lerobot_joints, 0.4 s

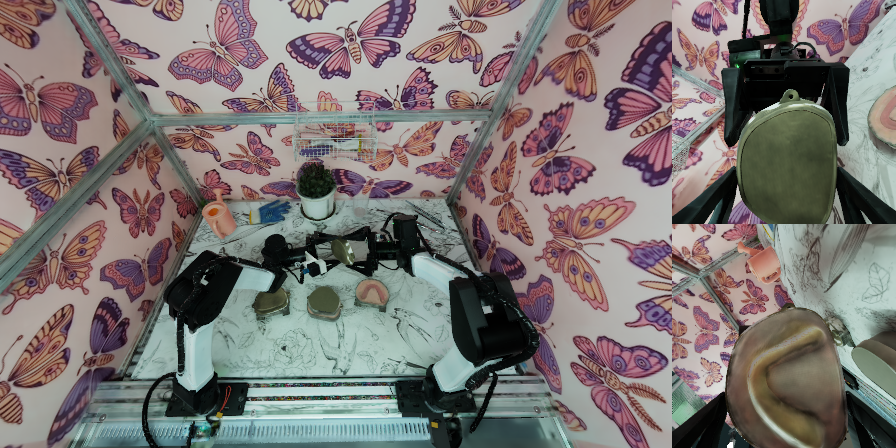R joints 10 98 55 6 -68 84, 352 -83 177, 13 97 -23, -51 -13 -85, 95. L joints -28 121 56 68 53 56, 369 -46 162, 15 -99 5, -51 -12 -85, 83. Camera -49 -48 798, 64 0 -77, -1 -100 -1
{"right_j1.pos": 10.4, "right_j2.pos": 97.7, "right_j3.pos": 55.3, "right_j4.pos": 5.6, "right_j5.pos": -67.8, "right_j6.pos": 84.3, "right_grip.pos": 100, "left_j1.pos": -28.1, "left_j2.pos": 120.9, "left_j3.pos": 56.2, "left_j4.pos": 68.1, "left_j5.pos": 53.4, "left_j6.pos": 56.4, "left_grip.pos": 87}

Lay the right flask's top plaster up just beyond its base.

{"right_j1.pos": 11.0, "right_j2.pos": 100.8, "right_j3.pos": 56.7, "right_j4.pos": 8.9, "right_j5.pos": -65.9, "right_j6.pos": 86.3, "right_grip.pos": 100, "left_j1.pos": -28.1, "left_j2.pos": 120.9, "left_j3.pos": 56.2, "left_j4.pos": 68.1, "left_j5.pos": 53.4, "left_j6.pos": 56.4, "left_grip.pos": 63}
